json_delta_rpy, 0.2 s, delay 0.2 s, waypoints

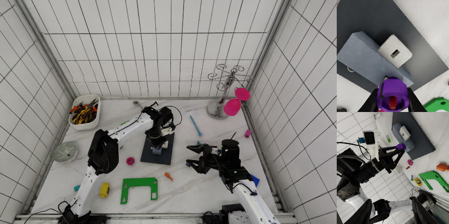R 239 -154 178, 46 82 -34, -59 0 -81, 61. L 351 1 68, -1 -1 -100, -79 -61 1, 37. Camera -126 -65 893, 65 0 -76, 0 -100 -1

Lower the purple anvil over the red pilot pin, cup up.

{"right": {"position": {"x": 0.1, "y": -0.1, "z": -0.1}, "rotation": {"roll": -0.2, "pitch": -0.2, "yaw": -0.9}, "grip": 0.66}, "left": {"position": {"x": 0.3, "y": -0.3, "z": -13.6}, "rotation": {"roll": 0.2, "pitch": 0.8, "yaw": 0.0}, "grip": 0.00}}
